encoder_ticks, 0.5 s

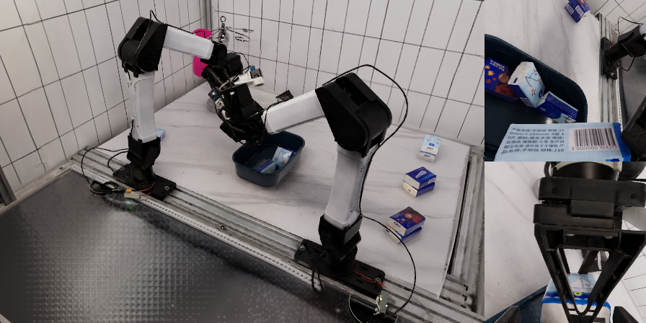R joints 75 90 54 8 39 -26, 216 88 190, 79 50 -36, 59 -46 66, 66. L joints -13 97 71 -64 60 47, 260 95 170, -20 -84 -50, -80 -16 58, 62. Camera -589 -391 718, 69 41 -59, 52 -86 1
2898,3074,2657,2138,2494,1754,66,1899,3153,2861,1321,2726,2587,62

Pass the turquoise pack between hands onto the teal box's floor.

2878,2870,2624,1891,2427,1922,67,1877,3182,2913,1289,2676,2621,57
